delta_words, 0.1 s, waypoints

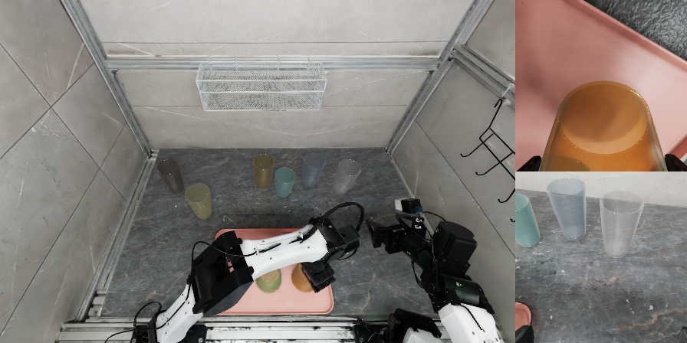R 369 605 318, -19 44 88, 98 1 21, 92. L 153 726 211, -1 100 0, 47 0 -88, 76. Camera 800, 0 77 64, 100 0 0

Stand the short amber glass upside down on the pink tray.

R right 0 tipaway 0 L down 10 tipaway 0 close 41
